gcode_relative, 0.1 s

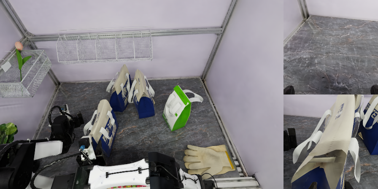R 167 134 201, 96 3 -28, 5 -100 5, 31. L 386 339 99, 90 25 -36, 25 -97 -3, 95. Camera -88 -67 824, 64 -1 -77, -4 -100 -2

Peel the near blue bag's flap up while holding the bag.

T1 G91 G1 X3.1 Y-0.2 Z-0.1 A0.3 B0.0 C-0.1 S31.9
